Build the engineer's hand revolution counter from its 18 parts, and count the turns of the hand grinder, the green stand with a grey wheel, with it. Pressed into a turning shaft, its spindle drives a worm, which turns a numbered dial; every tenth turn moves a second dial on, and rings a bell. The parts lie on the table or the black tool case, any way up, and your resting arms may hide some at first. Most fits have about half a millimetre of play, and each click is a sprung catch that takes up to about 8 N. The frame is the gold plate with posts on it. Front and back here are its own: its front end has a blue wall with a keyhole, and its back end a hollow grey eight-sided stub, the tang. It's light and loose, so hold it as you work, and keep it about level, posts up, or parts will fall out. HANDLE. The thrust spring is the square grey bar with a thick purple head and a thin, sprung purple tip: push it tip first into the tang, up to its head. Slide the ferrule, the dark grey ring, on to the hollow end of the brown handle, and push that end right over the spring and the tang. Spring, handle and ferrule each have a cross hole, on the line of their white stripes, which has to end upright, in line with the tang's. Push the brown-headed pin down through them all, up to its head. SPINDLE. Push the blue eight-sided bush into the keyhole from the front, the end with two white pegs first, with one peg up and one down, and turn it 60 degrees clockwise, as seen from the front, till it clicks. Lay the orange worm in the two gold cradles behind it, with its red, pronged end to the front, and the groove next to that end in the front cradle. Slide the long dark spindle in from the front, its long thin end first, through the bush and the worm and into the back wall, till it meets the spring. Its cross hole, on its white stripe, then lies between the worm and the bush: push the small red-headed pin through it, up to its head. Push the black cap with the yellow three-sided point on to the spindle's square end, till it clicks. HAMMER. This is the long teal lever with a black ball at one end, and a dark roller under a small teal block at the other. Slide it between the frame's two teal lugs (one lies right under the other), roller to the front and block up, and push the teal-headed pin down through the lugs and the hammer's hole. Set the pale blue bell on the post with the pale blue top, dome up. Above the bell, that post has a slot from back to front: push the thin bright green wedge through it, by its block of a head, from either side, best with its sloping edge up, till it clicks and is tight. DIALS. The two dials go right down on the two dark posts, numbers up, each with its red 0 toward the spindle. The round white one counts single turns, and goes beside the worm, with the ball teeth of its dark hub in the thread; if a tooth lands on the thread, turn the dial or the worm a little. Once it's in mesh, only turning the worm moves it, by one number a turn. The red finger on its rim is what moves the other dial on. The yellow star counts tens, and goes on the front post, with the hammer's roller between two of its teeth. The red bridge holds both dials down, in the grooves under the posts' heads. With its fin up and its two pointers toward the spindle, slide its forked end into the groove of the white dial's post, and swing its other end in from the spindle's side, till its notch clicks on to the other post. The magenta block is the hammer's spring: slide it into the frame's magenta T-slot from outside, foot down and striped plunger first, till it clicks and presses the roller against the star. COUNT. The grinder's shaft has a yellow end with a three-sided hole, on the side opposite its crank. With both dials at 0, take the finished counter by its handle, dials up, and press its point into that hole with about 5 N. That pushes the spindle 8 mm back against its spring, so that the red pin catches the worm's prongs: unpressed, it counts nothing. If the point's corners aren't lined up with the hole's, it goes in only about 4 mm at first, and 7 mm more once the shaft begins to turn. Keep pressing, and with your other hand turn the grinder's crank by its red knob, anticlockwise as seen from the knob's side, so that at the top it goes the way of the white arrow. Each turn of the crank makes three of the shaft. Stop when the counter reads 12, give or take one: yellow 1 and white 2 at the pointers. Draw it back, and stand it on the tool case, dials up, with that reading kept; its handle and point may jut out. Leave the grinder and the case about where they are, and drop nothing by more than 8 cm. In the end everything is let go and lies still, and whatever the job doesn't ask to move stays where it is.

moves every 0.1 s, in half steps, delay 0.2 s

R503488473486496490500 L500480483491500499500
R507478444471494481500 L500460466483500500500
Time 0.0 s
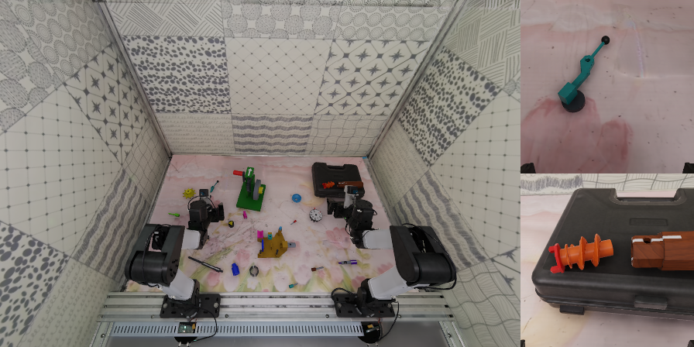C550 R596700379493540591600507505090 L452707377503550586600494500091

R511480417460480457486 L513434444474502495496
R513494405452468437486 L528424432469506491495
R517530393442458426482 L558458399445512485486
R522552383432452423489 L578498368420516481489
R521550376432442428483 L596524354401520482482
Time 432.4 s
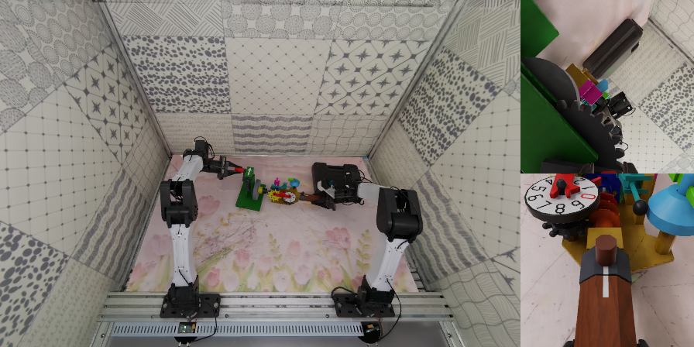C550 R570705382413546519521501598032 L486683407592536515516430570020

L501474452497506499490
L499478453497504499490
L500482461
L500486461497504499490
L499490464
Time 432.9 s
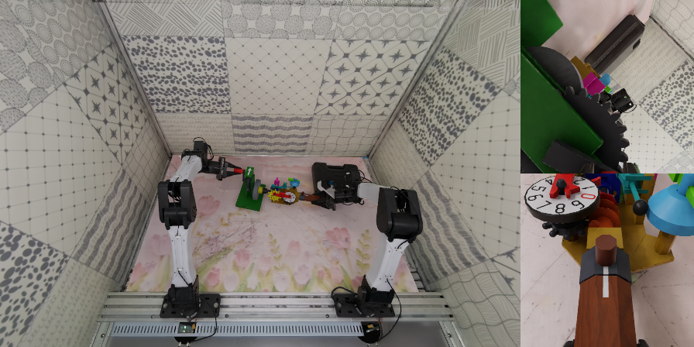C550 R570705382413546519521501598032 L485681404592536514516431571020

L498492467
L499494464496504500490
L500498466
L501498468496504501490
R500498500 L501498474498502501490
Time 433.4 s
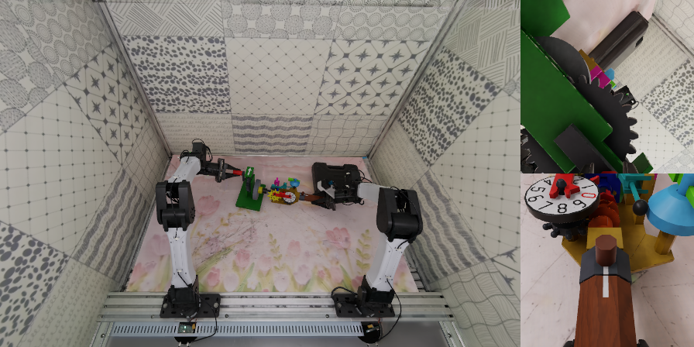C550 R570705382413546519521501598032 L485681401592536514516432571020

L501496480503502501490
L498492490507502502490
L497490499511502502490
L498490501511502502490
L500490500511502502490
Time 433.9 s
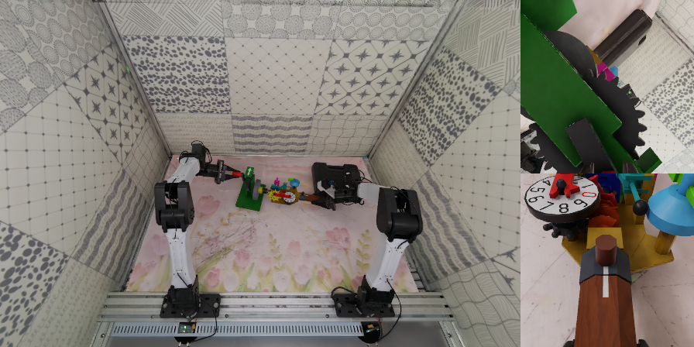C550 R570705382413546519521501598032 L484681399592537513516433572020

R500498500 L501490497511502502490
L499490498511502502490
L499490498511502502490
L499490498511502502490
L499490498511502502490
L499490498511502502490
L500490506514502503490
L499490515517502504490
L498494524517500506490
L498498533520500507490
L499502537518500508490
L497508537518500508490
L498514535514498510490
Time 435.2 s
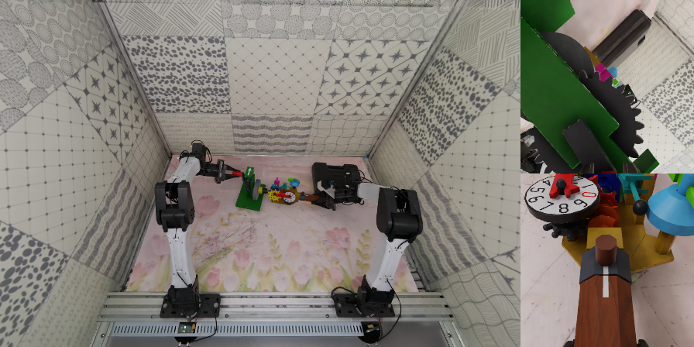C550 R570705382413546519521501598032 L484681400592536513516432572020

L497520531512498510490
L497526531511498511490
L497532531509498512490
L496526523508498510490
L495520515505498509490
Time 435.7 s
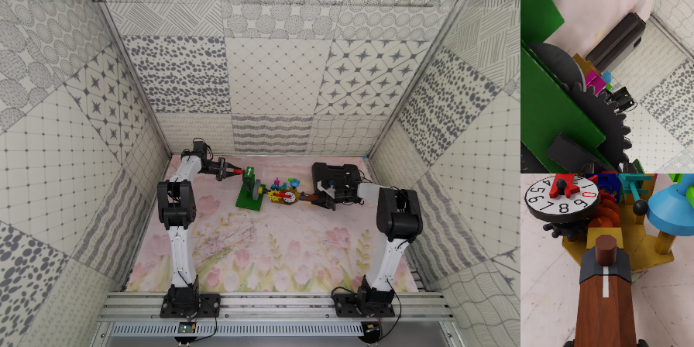C550 R570705382413546519521500598032 L485681403592536514516431570020

L498510505505500507490
R502498499 L500500500503502503490
hold
hold
hold
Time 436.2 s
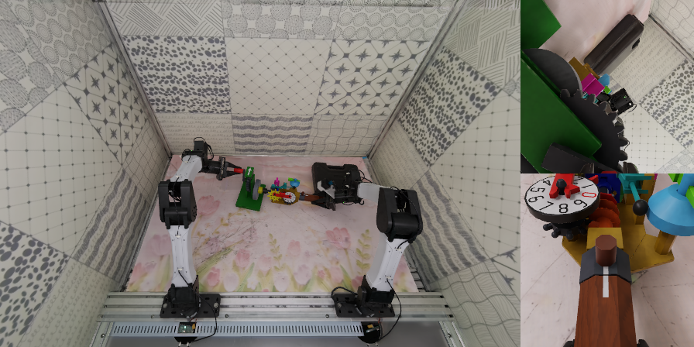C550 R570705382413546519521500598032 L485681405592536514516430570020

hold
L500518511505500507490
L499534520505500509490
L496554523503498514490
L492572524500496517490
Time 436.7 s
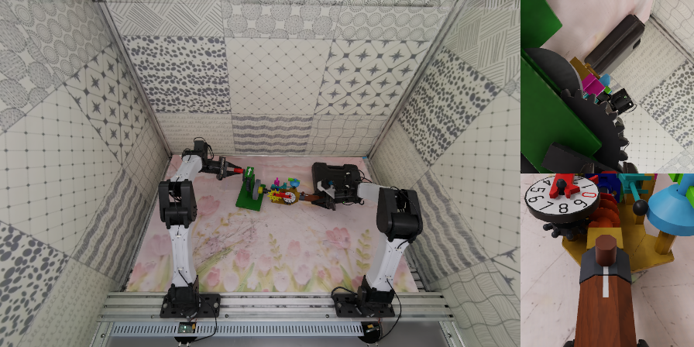C550 R570705382413546519521500598032 L486682405592536514516431570020

L492578518496496517490
L492582512492496518490
L491584504487496518490
L492586495483496517490
L491584486480494516490
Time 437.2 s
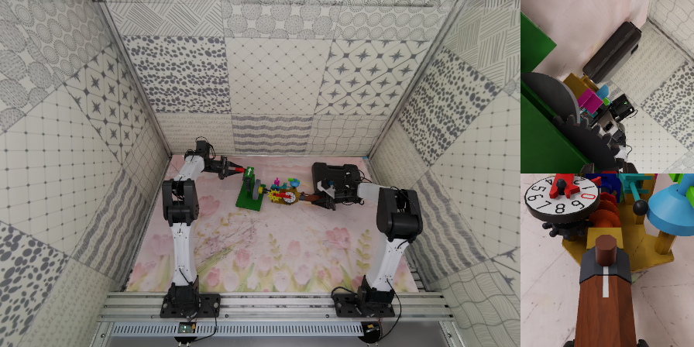C550 R570705382413546519521500598032 L487685409592535515517427566020

L490580480478496515490
R500498500 L493566475479496512490
L497540480488498507490
R498498501 L498524490
L499522492501500502490
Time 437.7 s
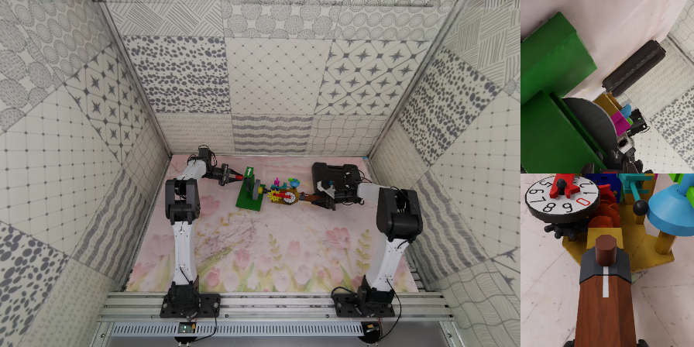C550 R570705382413546519521500598032 L486698406590541512520436575020

R496498501 L499522492
R496498501 L500522489502500499490
R496498501 L501524485
R494498502 L502522482501500497490
R494498502 L501520480
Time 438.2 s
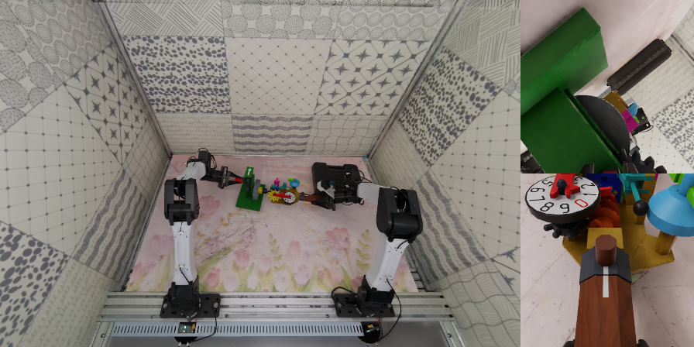C550 R570705382413546518521500598032 L485699404591541511519437575020

R494498502 L502518476499500498490
R494498502 L501516474497500497490
R495498504 L502512471497500497490
R497498503 L501508470496500495490
R497498503 L502504465496502495490
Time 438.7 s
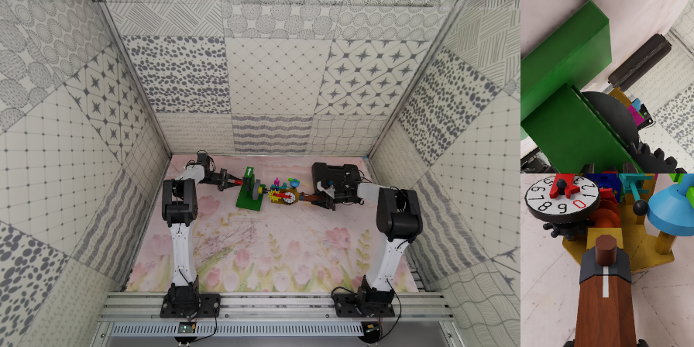C550 R570705382413546518521500598032 L485700402591539512518433572020

R499498503 L502498465495502493490
L503492463495502493490
L502492471496502495490
L501494480499500496490
R499498503 L501494491502500499490
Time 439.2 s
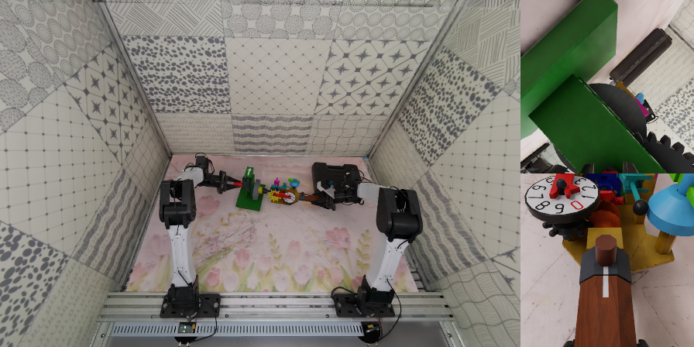C550 R570705382413546518521500598032 L484700399592537513518431570020

R501498502 L501494497506500500490
L501494497
L500494496
L500494496
L500494496
L500494496
L500494496
L500494496
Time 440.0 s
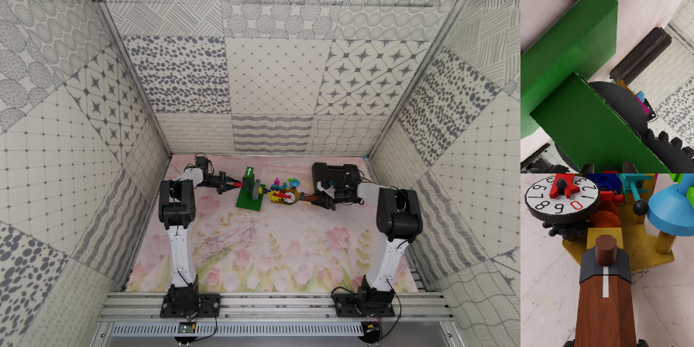C550 R570705382413546518521500598032 L484700398592537514518430569020

L500494496
L500494496
L501494487501498497490
L502496476499498496490
L502478467499500492490
L504462460494500489490
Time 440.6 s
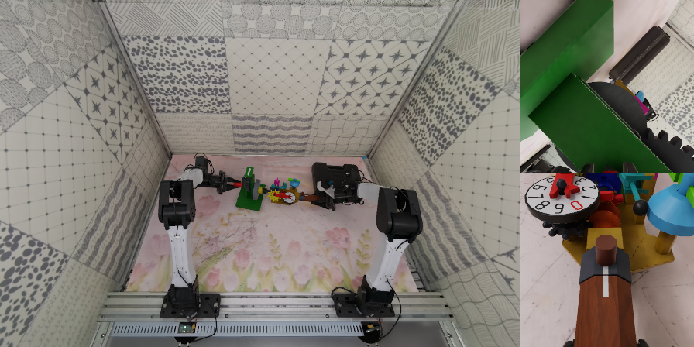C550 R570705382413546518521500598032 L484699398592536515517428567020

L505450462494502489490
R499498503 L504442464498502490490
L504432471500502489490
L503422473505502490490
L506414481507502489490
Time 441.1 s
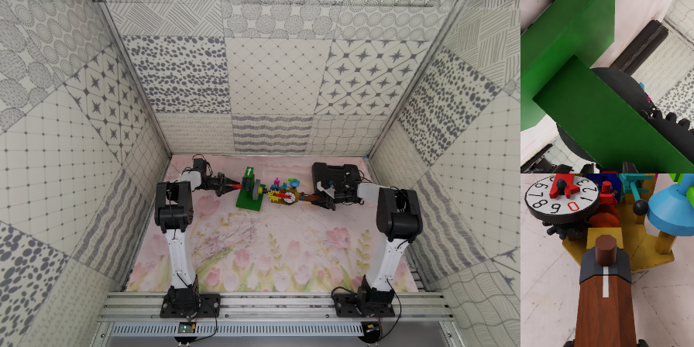C550 R570705382413546518521500598032 L483697395592535516517427566020

R501498502 L504408488509502490490
L505402496512502491490
L505398502516502492490
L507396512519502493490
L506392521521502494490
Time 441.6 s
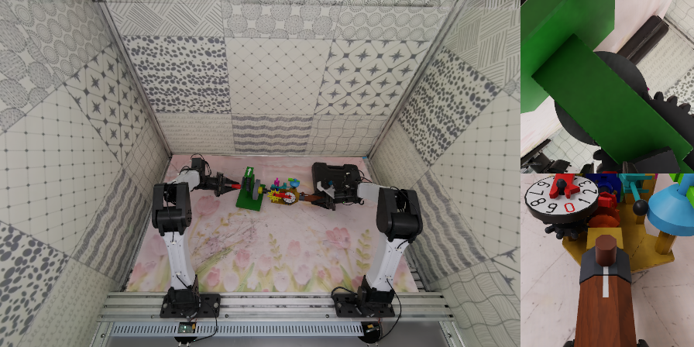C550 R570705382413546518521500598032 L483694392592536515517429568020

L506392532524502495490
L508394544528500496490
L509402557533500496490
R499498503 L509412567533500498490
L511426573533500498490
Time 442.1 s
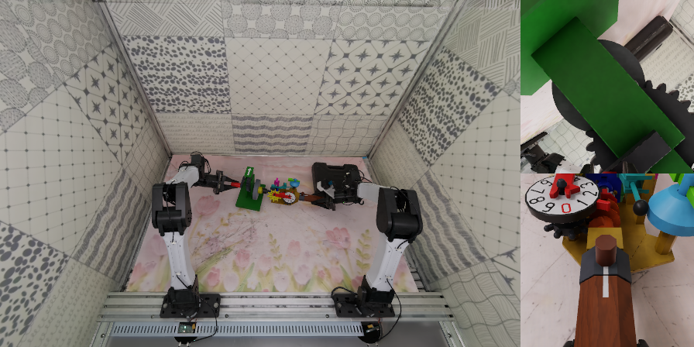C550 R570705382413546518521500598032 L482690392591540513518434573020

R499498503 L512444577531498497490
R499498503 L512474577525496499490
R497498503 L509504569514496503490
R497498503 L506526560504496505490
R497498503 L503544552498494507490
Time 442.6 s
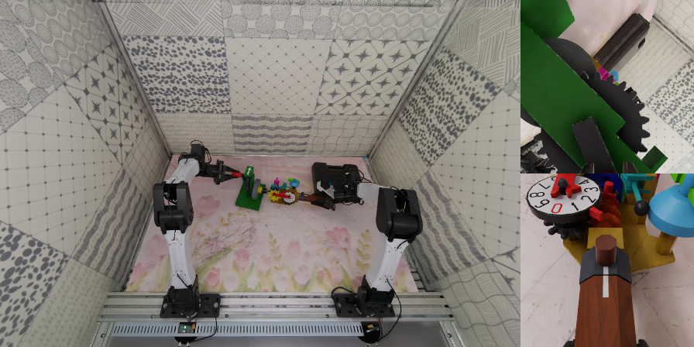C550 R569705382413546518521500598032 L484681400591538516518428567020

R496498501 L500560540493494509490
R494498502 L498572533489494511490
R494498502 L497582525483494513490
R496498501 L495592515479494512490
R494498502 L495594504477494513490
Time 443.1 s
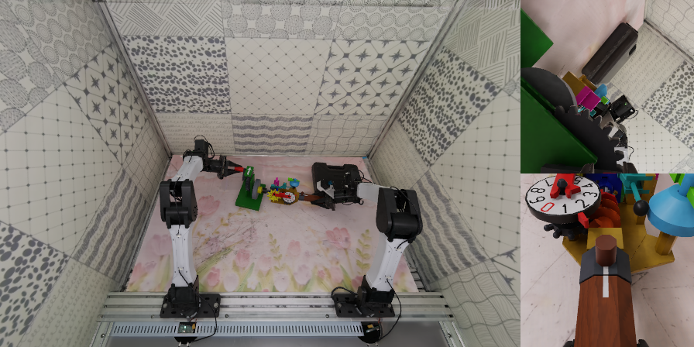C550 R569705382413546519521500598032 L486683409592536518517425564020

R494498500 L493596494473494513490
R494498500 L494592483472494511490
R496498500 L495578476475496507490
R496498500 L498550479484498504490
R496498500 L501538491494498500490
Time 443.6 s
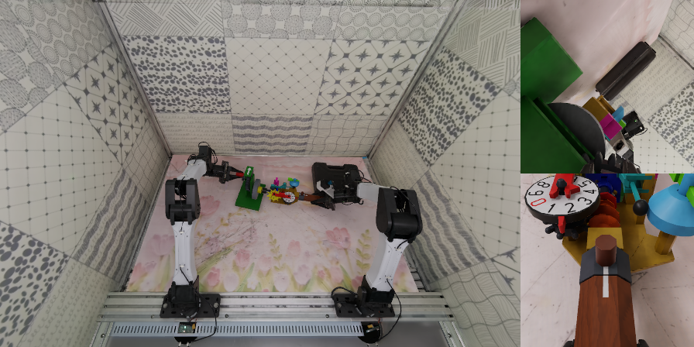C550 R569705382413546519521500598032 L486697409590541515519433571020

R497498499 L501542485493498498490
R499498498 L501544480493498498490
L503540475492500497490
R502498499 L504538471490500495490
L504534464490500495490
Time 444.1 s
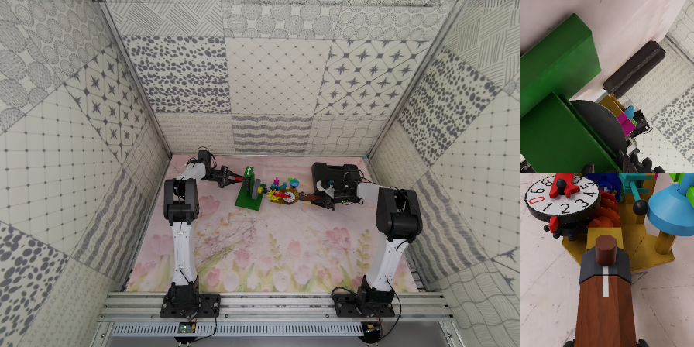C550 R569705383413546519521500598032 L485699406591540514519433572020

R502498499 L503528458489500493490
L504520456489500493490
L506512453488502492490
R502498499 L506502453488502492490
L507492450489502489490
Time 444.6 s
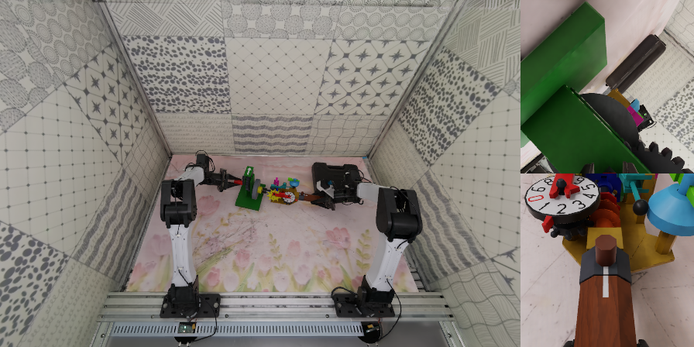C550 R569705382413546519521500598032 L484700402591537516517429568020

R504498499 L506480448489504489490
R504498499 L507472450491504488490
L506462455493504488490
R502498499 L506450455495504487490
L508440460498504488490
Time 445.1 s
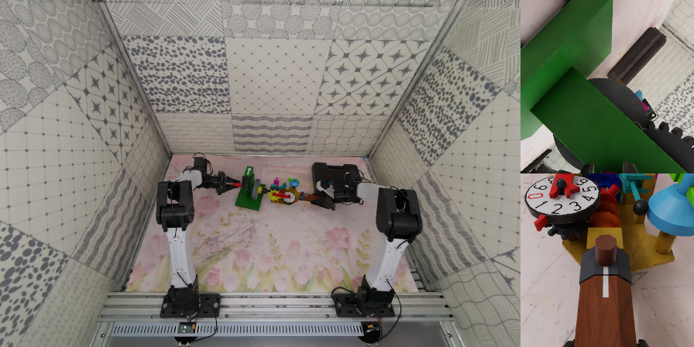C550 R569705382413546519521500598032 L483698398592536517517426566020

R500498500 L508432465499506487490
L508424469501506487490
L510416475504506488490
L510410481508504488490
R500498500 L509404490511504489490
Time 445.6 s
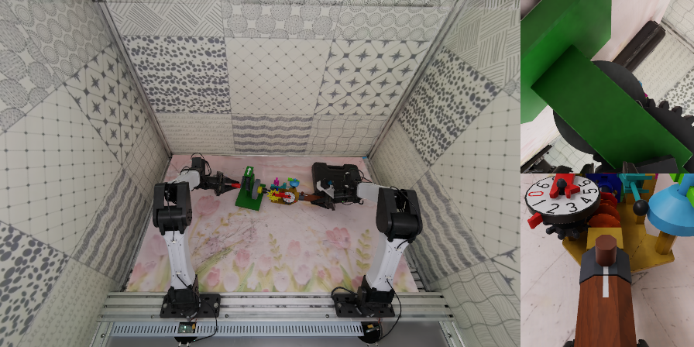C550 R569705382413546518521500598032 L482695395592536517517426566020

R498498501 L510402498514504491490
L511400507514504491490
R497498499 L510400515516504492490
R496498500 L512398525519502493490
R496500500 L512404538523502493490
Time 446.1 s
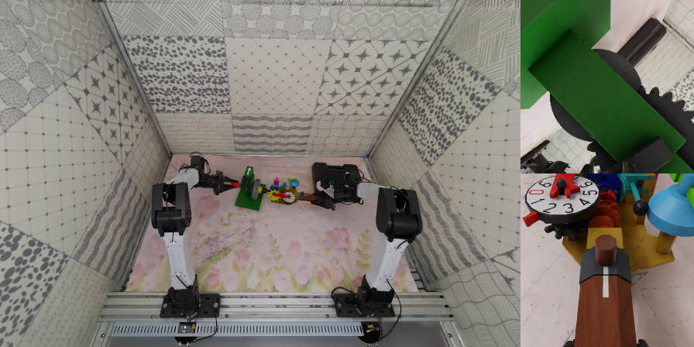C550 R569705382413546519521500598032 L482692393591538516517429569020

R496500500 L512412549526502494490
R496500500 L514424559526500496490
R496500500 L513440568527500498490
R496500500 L512468570523498500490
R496500500 L510494567516498502490
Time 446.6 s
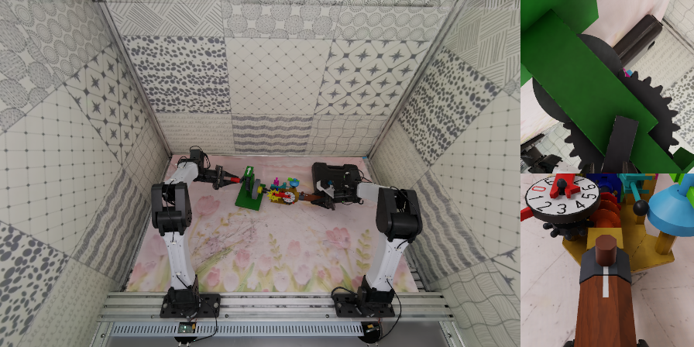C550 R569705383413546519521500598032 L482684395591539515518431570020

R496500500 L509518557508496505490
R496500500 L505534554503496507490
R497500499 L503550546497496510490
L502564540493494511490
L499576530489494511490
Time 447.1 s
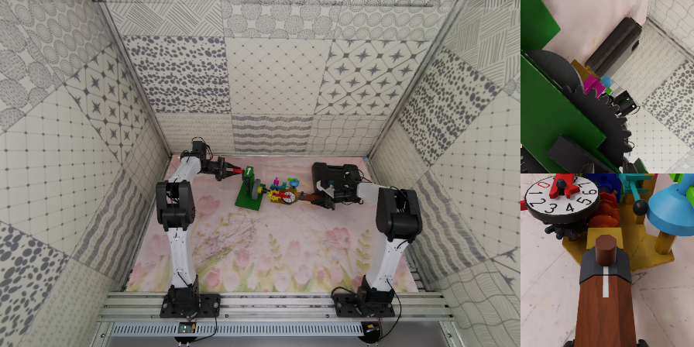C550 R569705383413546519521500598032 L485681405591537517517427566020

L497586520485494512490
R499500498 L497594514479494512490
L495598504475494514490
L493598492473494513490
L494590483473496513490
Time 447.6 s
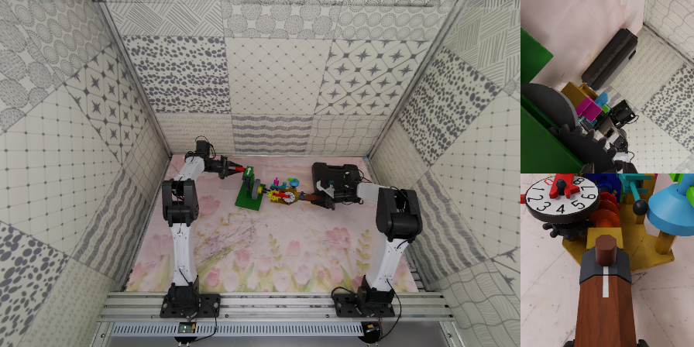C550 R569705383413546519521500598032 L486687411592536518517425564020

L495568476479498508490
L499544485490498502490
L502534489497500499490
L505528490500500496490
L508504503509500495490
